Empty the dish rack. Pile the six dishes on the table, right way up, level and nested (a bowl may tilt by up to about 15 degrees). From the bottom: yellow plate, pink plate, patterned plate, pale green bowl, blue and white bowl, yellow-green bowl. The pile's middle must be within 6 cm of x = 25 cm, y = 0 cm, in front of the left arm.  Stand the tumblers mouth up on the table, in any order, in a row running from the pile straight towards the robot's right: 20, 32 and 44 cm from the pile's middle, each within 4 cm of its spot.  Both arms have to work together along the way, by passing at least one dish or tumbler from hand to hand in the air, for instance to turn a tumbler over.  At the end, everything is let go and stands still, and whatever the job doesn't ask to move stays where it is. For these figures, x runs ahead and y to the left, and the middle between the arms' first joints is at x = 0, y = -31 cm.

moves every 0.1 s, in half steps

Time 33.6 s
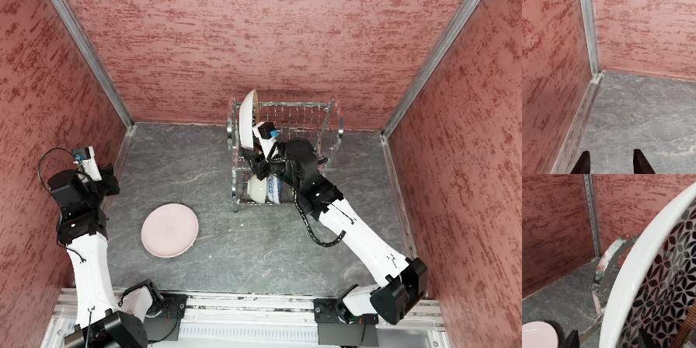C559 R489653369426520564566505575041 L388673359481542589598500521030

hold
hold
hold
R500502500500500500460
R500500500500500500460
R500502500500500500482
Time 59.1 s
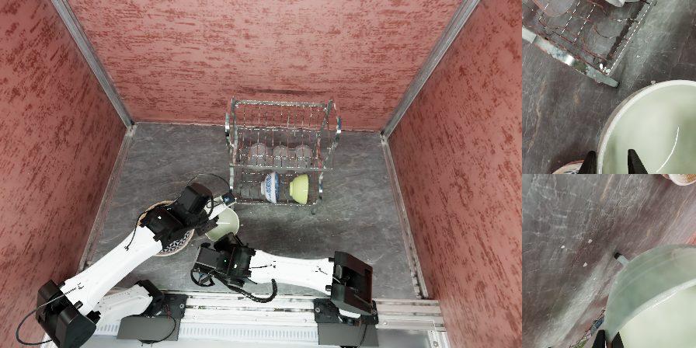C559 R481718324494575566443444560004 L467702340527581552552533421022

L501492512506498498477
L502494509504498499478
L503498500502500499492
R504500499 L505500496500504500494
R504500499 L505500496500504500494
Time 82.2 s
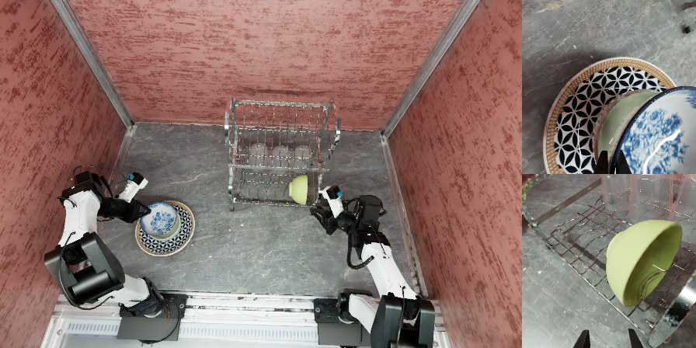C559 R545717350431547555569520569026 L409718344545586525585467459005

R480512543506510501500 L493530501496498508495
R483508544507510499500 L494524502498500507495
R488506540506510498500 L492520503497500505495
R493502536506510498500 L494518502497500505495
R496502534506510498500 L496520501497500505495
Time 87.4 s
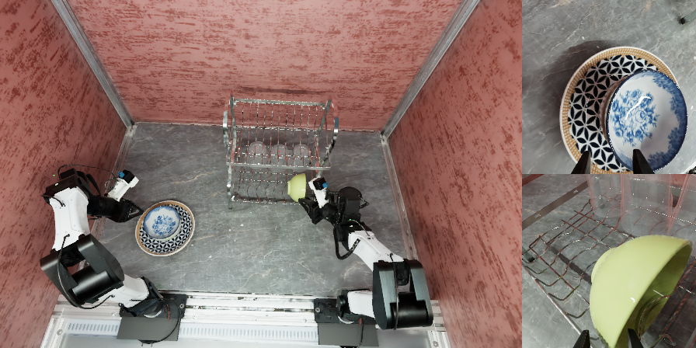C559 R538722361434547559573518566026 L404710342543587523586469459029

R500504497
R500504497
hold
R500502497499498498474 L520488497503504500500
R500502497500498500474 L539474492505508503500
R500502500500500500490 L554460491508512504500
R503502500500500497490 L561454490509514505500
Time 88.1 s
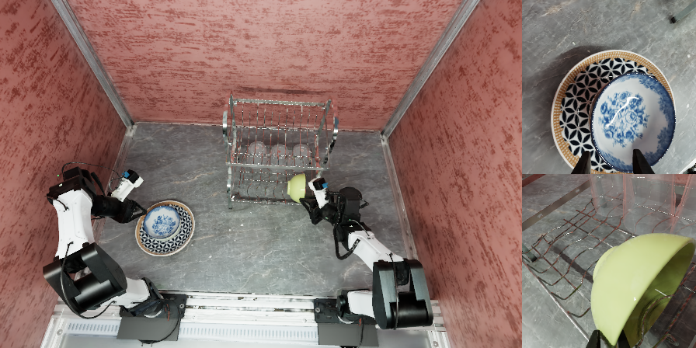C559 R538722360434547558572519567011 L409706341541588525584473454029

R497488505504500512490 L561456490508512504500
R491472512510498525490 L559460492507512505500
R489470511510498535490 L558458493508512507500
R490464513512498539490 L556458494508512507500
R491462512512498539491 L553454497509510508500
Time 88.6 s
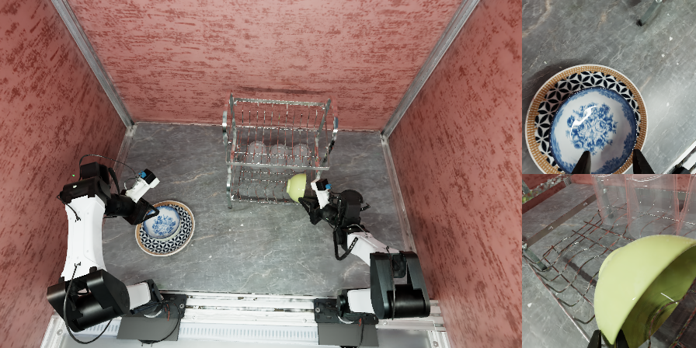C559 R536722361429538559569527567010 L420700338541588524580479443029

R494460512512500539491 L551450501512510509500
R494460512512500539492 L551444506515510509500
R495460509512500539492 L551444506515510509500
R495464509510502538493 L551444506515510509500
R495468507507502535493 L552444505515510509500
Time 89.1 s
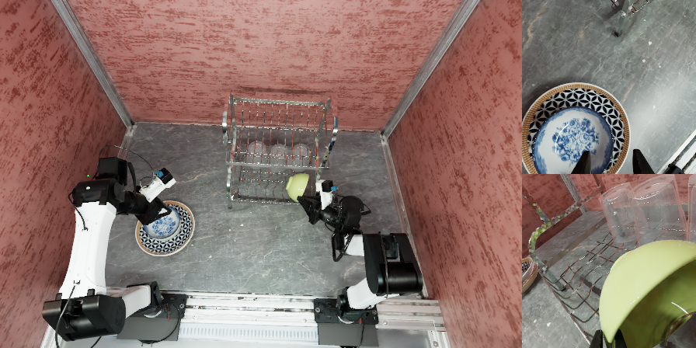C559 R534719361422519559561541567007 L433691336539589525572487432029

R494484505501504530493 L552444505515508509500
R492500506491504525494 L551442506516508508500
R486510501483504514494 L551442506516508508500
R479520496472504504494 L551442506516508508500
R476500488471504489494 L553442507516510508500
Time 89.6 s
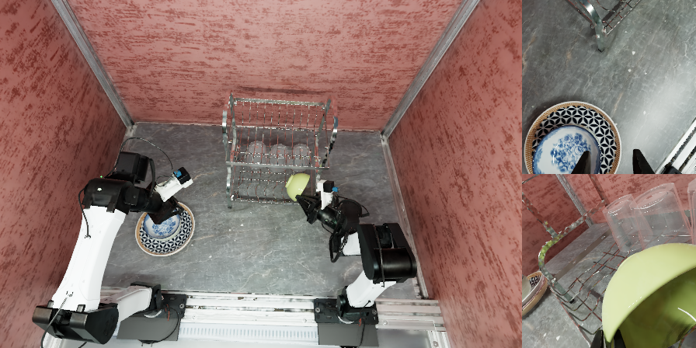C559 R533718362422513561559547566006 L445682335537589527564497423029

R478480482470502478495 L552442508518508506500
R485462458476502466495 L558440513519510505500
R498452443483504455495 L562442518520512502500
R499456412500498444495 L550464525516506500500
R490468381506488437496 L532488528512498499500
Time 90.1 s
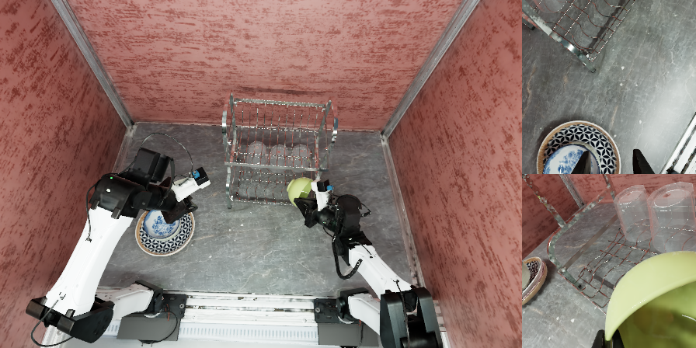C559 R529709351427533560568538562005 L456674333537588530554505416029

R499480384518482425496 L519508528506494498500
R511476407530480418496 L519516528506496498500
R507468441543478416496 L517512525506498498500
R493458462550474415496 L517500525508498497500
R463464478552468417496 L515490526509496495500
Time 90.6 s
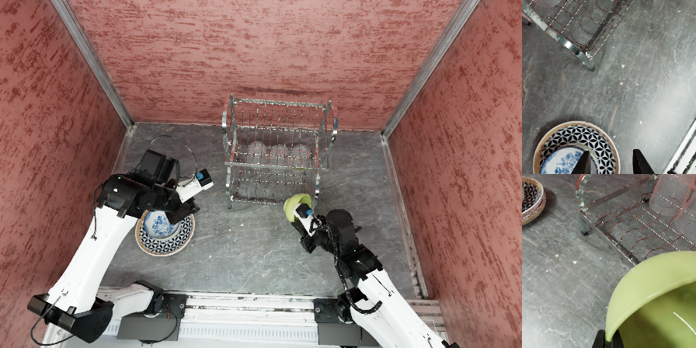C559 R526709331438558553562495578005 L456678334536589529555505416029

R442468494552466417496 L514490525509496495500
R428470508553466418496 L513490523508498497500
R424472516551468419496 L513490523508498497500
R425466521554468423496 L510492520506498495500
R424456523556468426496 L510492515505498496500
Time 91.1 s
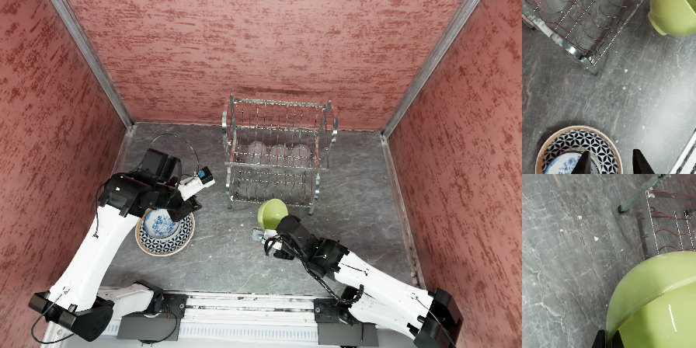C559 R510715326459578548517455588005 L458677336537588531556506417029

R420452524556468428496 L505492509
R419456523555468427496 L502494503
R422462520553468425496 L501496502
R425464521552466424496 L500494500
R414466516548468432496 L500494500
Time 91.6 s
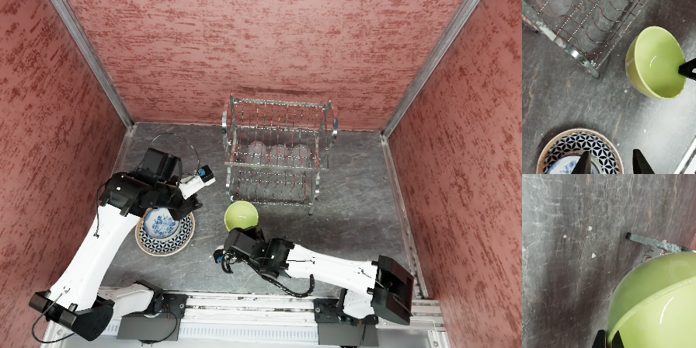C559 R491716326482579558465439572005 L458677337537587532556506418029

R403466512544470440496 L500496500
R434462513534482463496
R474458515525494480496
R510454520521502491496
R514452522518506496496
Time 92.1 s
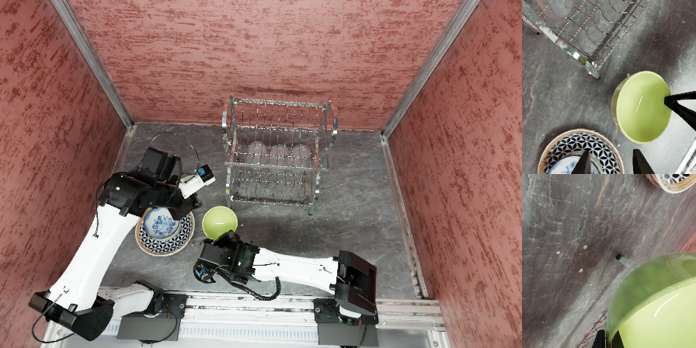C559 R480717325489576564443442559005 L458677337537587532556507418029

R507452522517506502496
R506452521515506503496
R504456518514506505496
R503464513511506504496
R503476508508504504496
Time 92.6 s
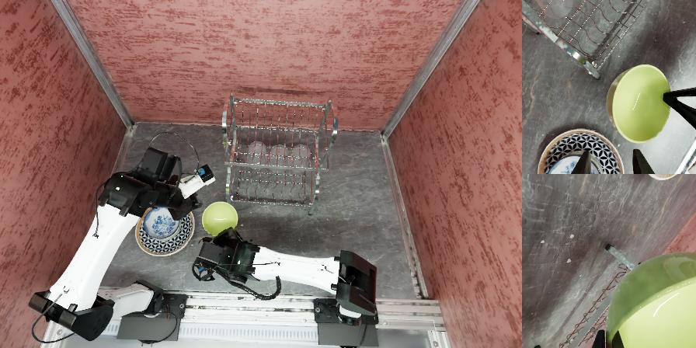C559 R480713327491572569444439556005 L458677337537587532556507418029

R505484503
R503490500
hold
hold
R499506498
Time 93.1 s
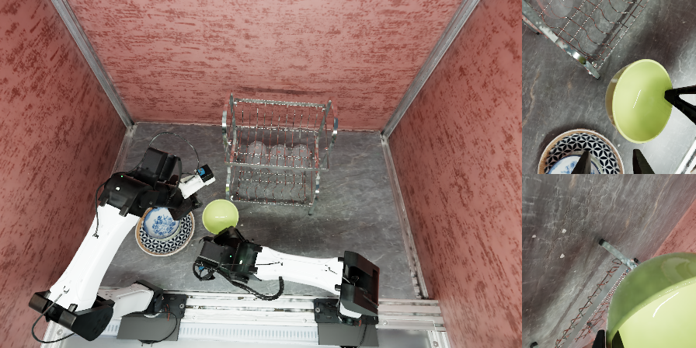C559 R481710328491570570445437555005 L458677337537587532556507418029

R499506498
R500506497
R500506497
R499506498
R499506498
R499506498
R499506498
R499506498 L512506521528496506500
R499506498 L524512544556492510500
R499506498 L535534539563496512500
R500506497 L536538536561496510500
R500506500 L532534541548494506500
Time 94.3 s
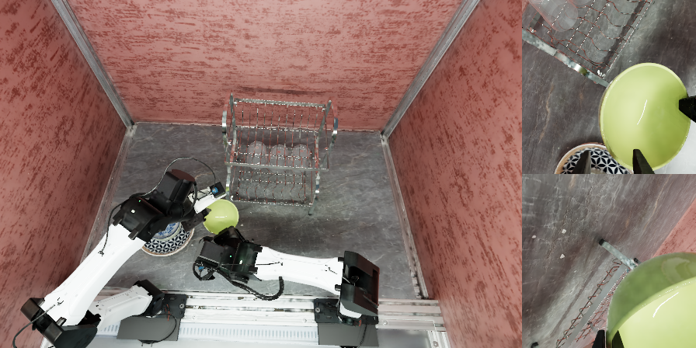C559 R481710328491570570446437556005 L464685336533581548550529418029

R500506500 L529532546535492503500
R500504500 L519520551526490500500
R499504498 L514514547519490498500
L511512537512492499500
L509516528507494499500
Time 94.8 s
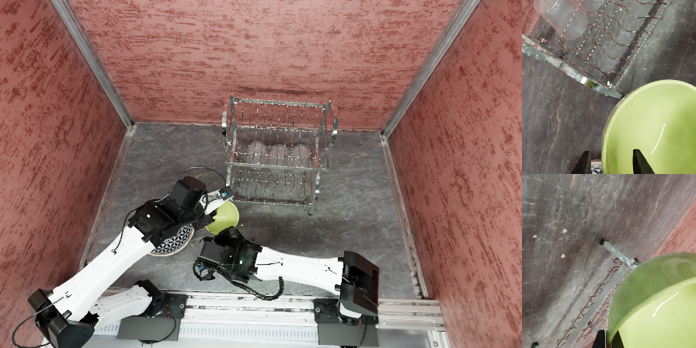C559 R481711328491570570445437556005 L467690341530577556550537422029

L506512521506494498492
L502508516504494499492
L500506513504496499495
L500504513504496499500
L500504513504496499500
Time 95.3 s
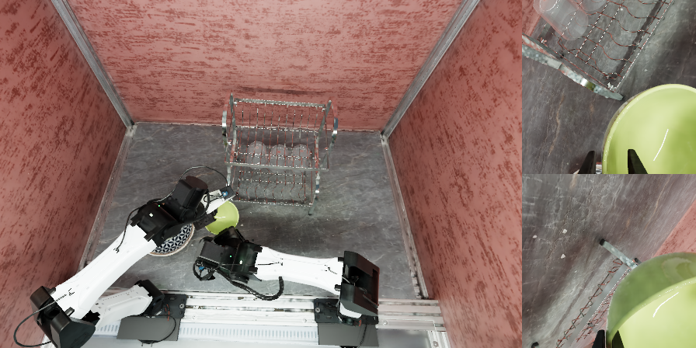C559 R481711328491570570445437556005 L468691342530577557550537422022

L501504512504496499500
L500504510504496499478
L499504506503496500478
L500502503502498499493
L500500500500500500495
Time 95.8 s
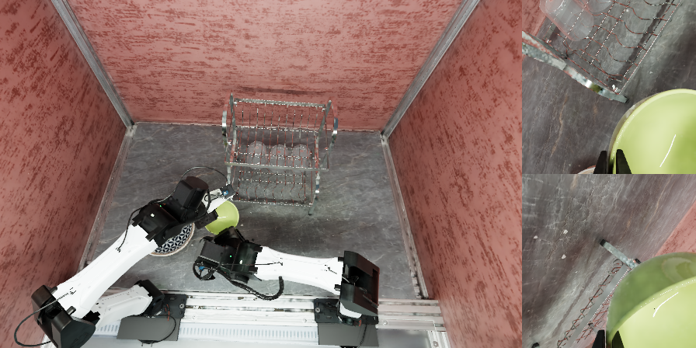C559 R481711328491571570445438556005 L468692343529575559552539424005

L500500500500500500495
L502500499500500500495
R500500500500500500518
R500500500500500500518
R503502500499500498514
R507504499 L500492500
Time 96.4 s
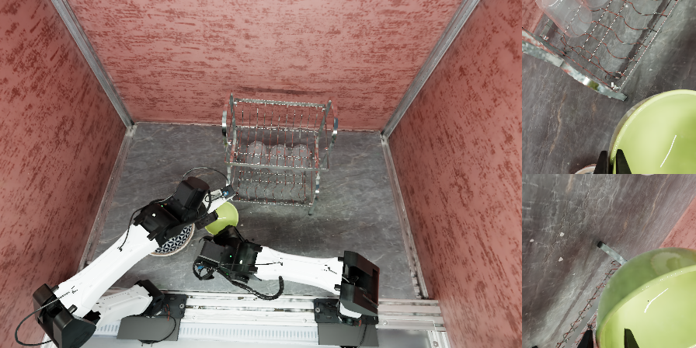C559 R480711328489570570447436556021 L468693343528576558552539424005

R506504498 L501490502
R506504498 L501490502
R497472480501504512500 L501490502
R485440461504508528500 L501490502
R492438486508520552508 L459496484470504488495
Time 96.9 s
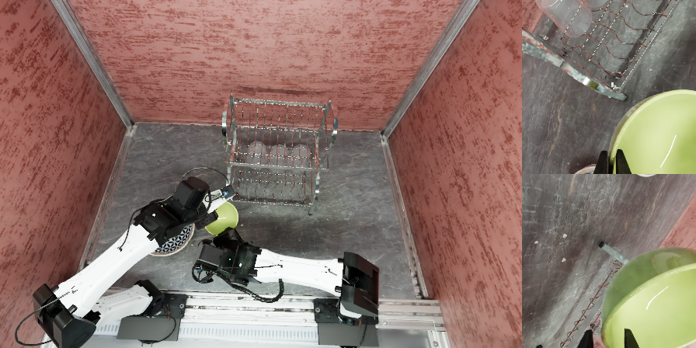C559 R479709325488570571450434556023 L467693343529577557552537423005

R504442518511532573508 L419504464436508476495
R523458553512542587512 L374506479428502473495
R527476570513546591508 L366508488434500470495
R518480572514546596511 L375532486442504472495
R509472569516544602507 L378548484449504471495
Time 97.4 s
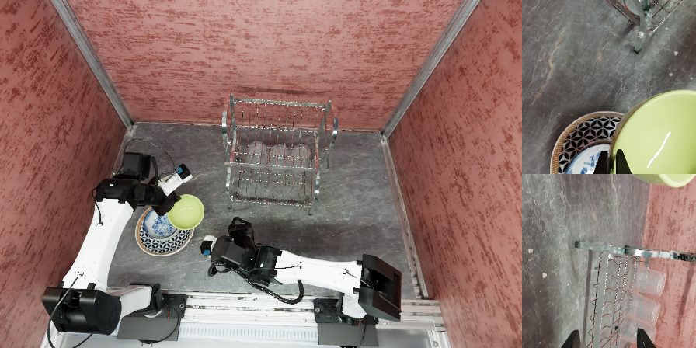C559 R485708334479557579496419558041 L435697348531589533568503427005

R506464569518544605511 L395546486461506472495
R509458569520544606508 L410540492470504475495
R511458570521546608511 L447528493483508478495
R516460569521546608508 L471522489490510480495
R517472568518546605511 L492520481490510480495
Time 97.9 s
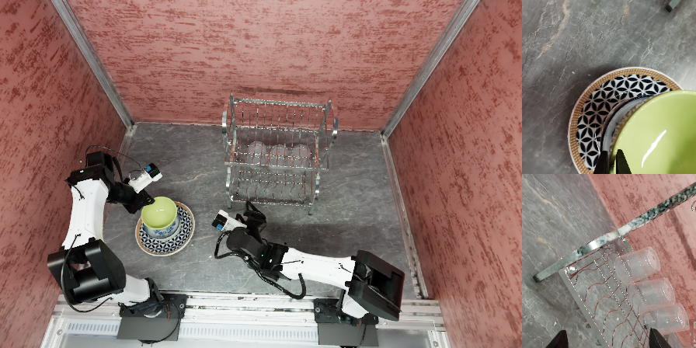C559 R490706347478537590554427543058 L414707350535591523571490430005

R520486568516544602508 L498524478488508481495
R523494566518544600511 L507518477488506481495
R526494563518544600508 L516512478488504481495
R522494561518542598511 L523506477488504481495
R520494561517538596508 L524506476488504481495
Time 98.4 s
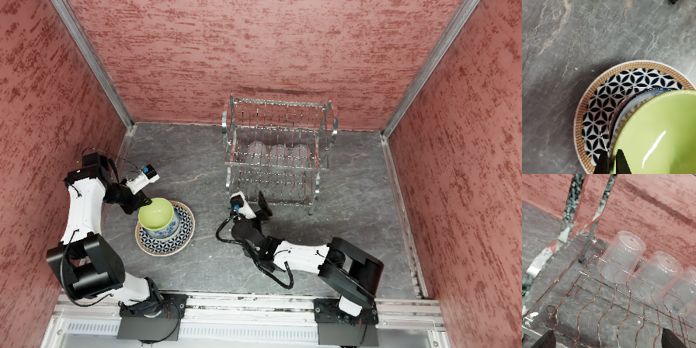C559 R496709360491522597591462517075 L411709350535591522570490429005

R512496577518532585510 L526506475488504481495
R504496593516526576506 L524506476488502481495
R505502610515520555500 L523506477488502481495
R510510617511514537500 L518504478489500486495
R503506592508504524500 L514502482491500492495
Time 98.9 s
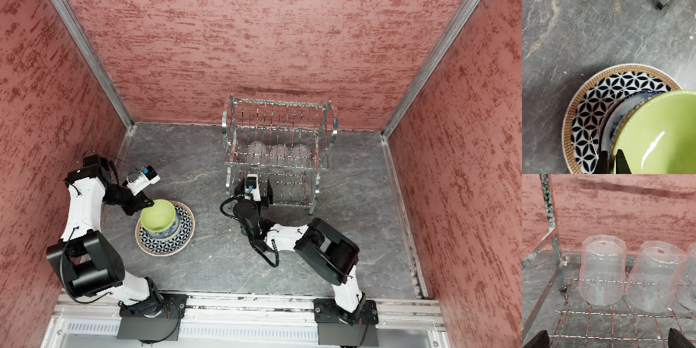C559 R501713377505515599599490497083 L413710349541589520568484429005

R492500565505496516500 L509500488495500497495
R483490544505492513500 L505500493
R478486540507490512500
R481492530506492511500
R486498521505492509500
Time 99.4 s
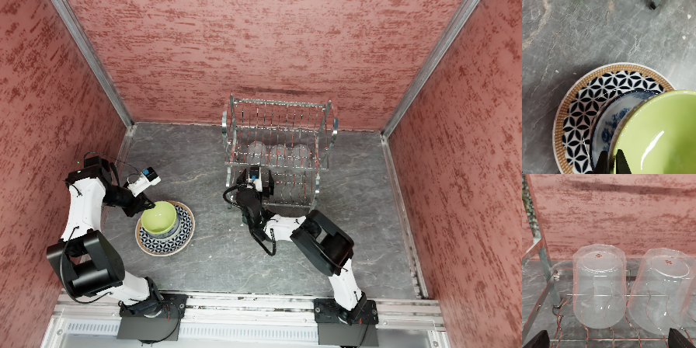C559 R503714387506514599600494495083 L414710347543589517568481429005

R486496511505492506500
R483492508505492506500
R483492508505494506500
R485494507505494506500
R487494505504494505500
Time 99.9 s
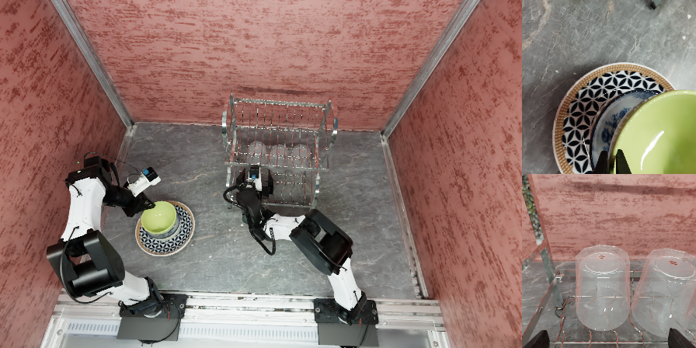C559 R502714387505514599600496496083 L414710347543589517568481429005

R491494505502496503500
R495494504
R497496502
hold
hold
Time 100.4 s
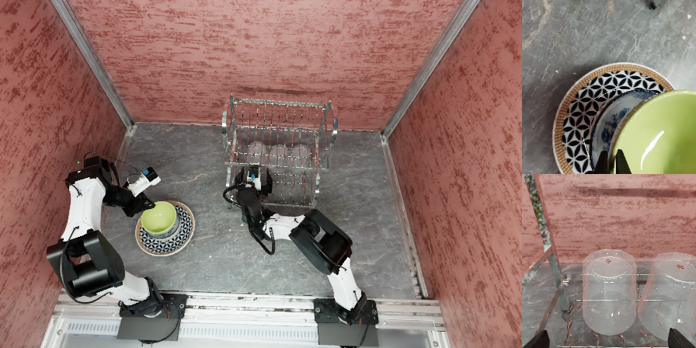C559 R500713388502512599600498498083 L414710347543589517568481429005

hold
hold
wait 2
R502512529499506498500 L494512505502500499495
R500522558498514497500 L488522507502500496495
R499526577498514497500 L489528509
